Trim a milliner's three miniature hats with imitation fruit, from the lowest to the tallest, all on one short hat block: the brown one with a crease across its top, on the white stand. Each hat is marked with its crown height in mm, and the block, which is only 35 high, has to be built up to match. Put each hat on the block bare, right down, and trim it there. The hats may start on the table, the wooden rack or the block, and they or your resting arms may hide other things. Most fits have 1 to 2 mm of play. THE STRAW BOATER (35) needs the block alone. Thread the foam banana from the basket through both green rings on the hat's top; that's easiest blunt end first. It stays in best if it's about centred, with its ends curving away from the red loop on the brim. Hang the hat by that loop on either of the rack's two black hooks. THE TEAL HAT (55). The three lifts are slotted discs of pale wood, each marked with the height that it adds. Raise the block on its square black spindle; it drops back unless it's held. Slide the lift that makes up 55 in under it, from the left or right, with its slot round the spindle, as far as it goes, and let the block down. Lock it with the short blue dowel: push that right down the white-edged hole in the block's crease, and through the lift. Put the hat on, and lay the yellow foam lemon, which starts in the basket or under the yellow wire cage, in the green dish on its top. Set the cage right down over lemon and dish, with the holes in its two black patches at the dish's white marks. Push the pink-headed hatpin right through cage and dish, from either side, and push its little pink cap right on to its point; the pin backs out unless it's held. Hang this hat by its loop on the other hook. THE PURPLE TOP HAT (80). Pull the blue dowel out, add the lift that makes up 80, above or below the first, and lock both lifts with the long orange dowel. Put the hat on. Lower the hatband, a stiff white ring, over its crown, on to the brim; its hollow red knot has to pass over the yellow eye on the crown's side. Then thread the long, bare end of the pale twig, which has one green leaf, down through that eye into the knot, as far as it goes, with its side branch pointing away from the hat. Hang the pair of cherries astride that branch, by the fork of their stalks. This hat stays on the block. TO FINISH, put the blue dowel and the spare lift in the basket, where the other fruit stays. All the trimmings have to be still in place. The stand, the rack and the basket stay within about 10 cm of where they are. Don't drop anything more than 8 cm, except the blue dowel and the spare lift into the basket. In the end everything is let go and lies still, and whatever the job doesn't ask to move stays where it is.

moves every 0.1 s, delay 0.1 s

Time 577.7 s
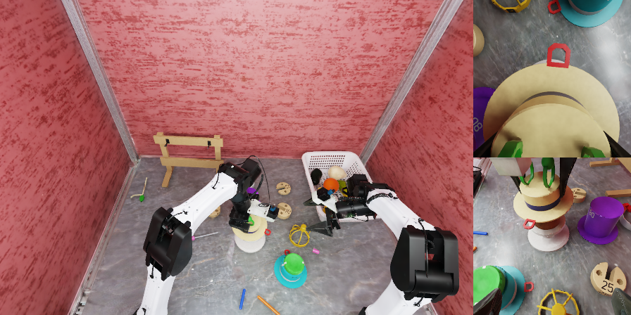C546 R562676359413549509512502599090 L514685357528596494465504406076

L508500496495511495490
L508500497495511495490
L510500500495512495490
L508501498494509495490
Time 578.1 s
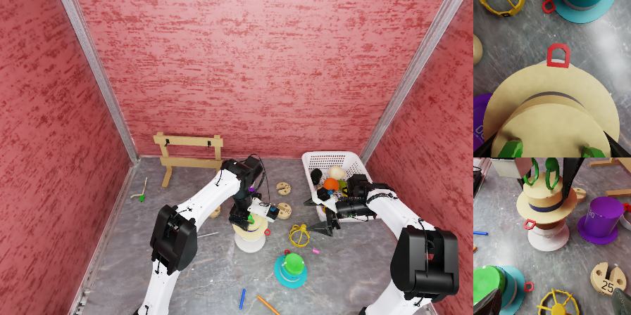C546 R562676359413549509512502599090 L515685359526596491456504410076

L505501494494506495490
L504500491494504495490
L505499491494503494490
L505499492495502494490
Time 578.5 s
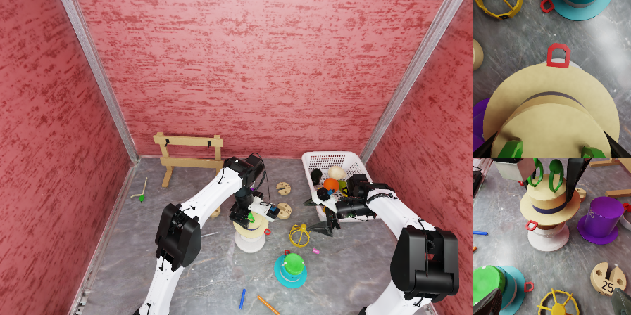C546 R562676359413549509512502599090 L516686360525596489451503413076

L506499493495502494490
L505499494495501495490
L504500494496501496490
L503501496497500498490
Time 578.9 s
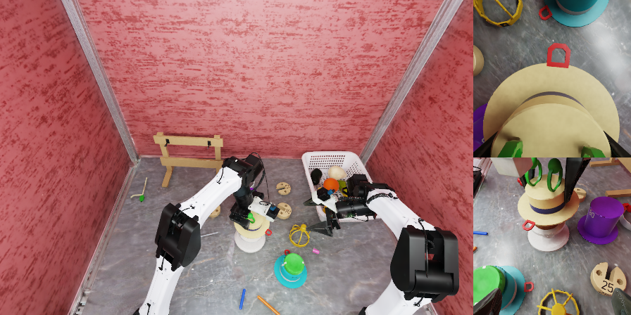C546 R562676359413549509512502599090 L516685359529595487450503413076

L501502497
L500502498
L499502499
hold
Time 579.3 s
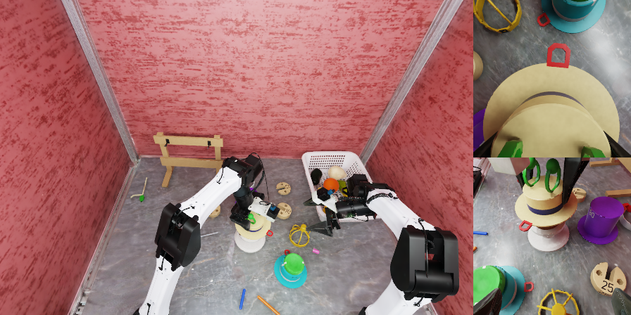C546 R562676359413549509512502599090 L517685358531594485450502414076

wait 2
L498505500499500500490
L498508500498500500490
L498511501
L499511503499500499490
L501512503
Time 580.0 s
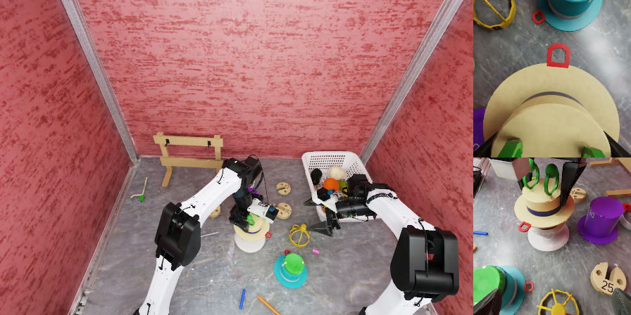C546 R562676359413549509512502599090 L516688357529594482450499413076

L502513503
L503514504
L503514504
L502511503
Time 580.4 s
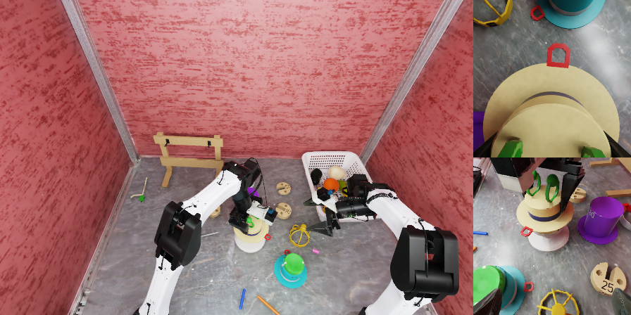C546 R562676359413549509512502599090 L516692357530594481450499413076

L501510502
L501509502
L501510502
L501509502
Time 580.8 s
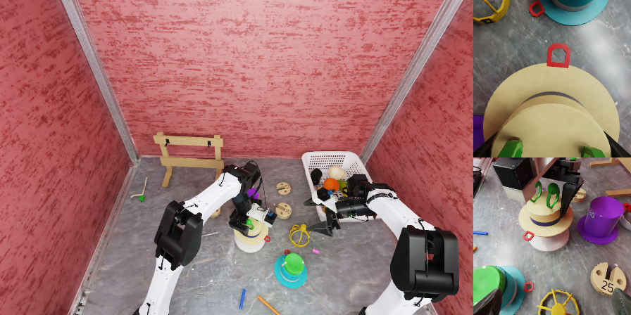C546 R562676359413549509512502599090 L516695357530594481450499413076

L501509502
L501507502
L501505502
L501502502
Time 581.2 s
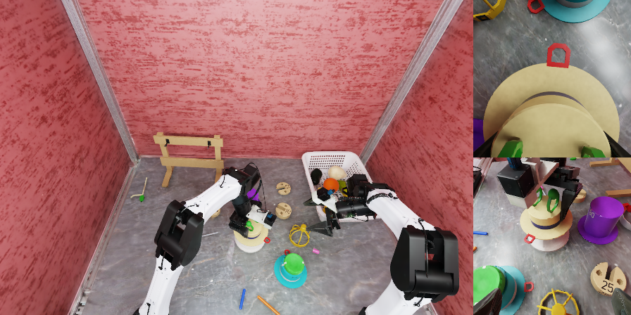C546 R562676359413549509512502599090 L516698357530594482450499413076

L501501502
L501501502
L501501502
L501501502
L501501502
hold
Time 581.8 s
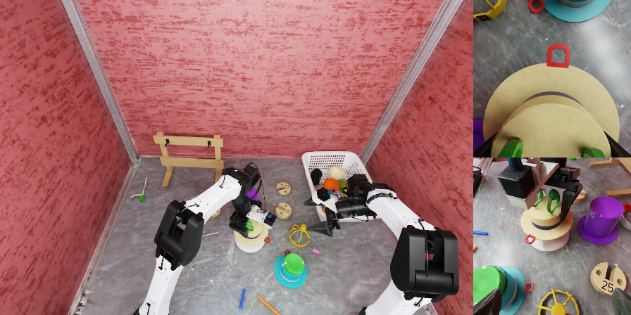C546 R562676359413549509512502599090 L516698358530594482450500413076

hold
L500500501500500500516
L500500501500500500516
L500499501500500500512
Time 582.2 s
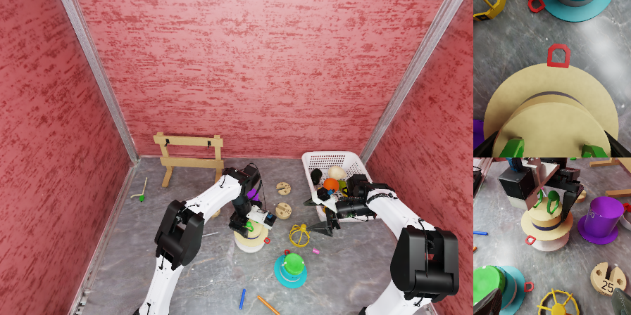C546 R562676359413549509512502599090 L516698358530594482450500413084

hold
hold
hold
hold
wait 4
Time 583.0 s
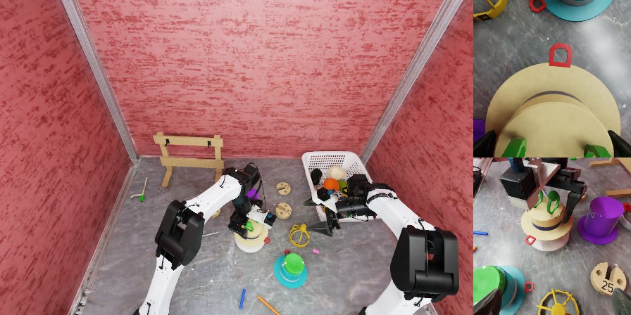C546 R562676359413549509512502599090 L516698358531594482450500413090

hold
hold
L500500499502500503500
L500500500504500507500
L499500500506500510500
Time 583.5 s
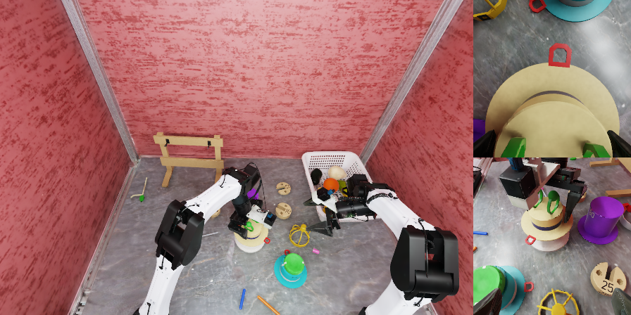C546 R562676359413549509512502599090 L516698358530594482450500413090

L498501501508499513500
L498502499509499515500
L497503499509499517500
L496502501510498517500
